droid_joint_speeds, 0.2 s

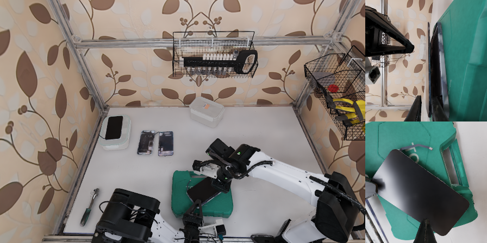R joints 50 85 65 -56 -6 -22, 182 -57 117, 7 26 -96, 96 -29 -1, 0. L joints -101 108 40 -10 -85 6, 112 8 82, 97 -22 -8, -10 -10 -99, 12. Camera -176 18 893, 66 7 -75, 7 -100 -4

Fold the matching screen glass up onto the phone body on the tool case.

[0.28, 0.79, 0.95, -0.62, 0.17, 0.21, 1.00, -0.16, -0.18, -0.11, 0.00, 0.03, 0.04, 0.81]
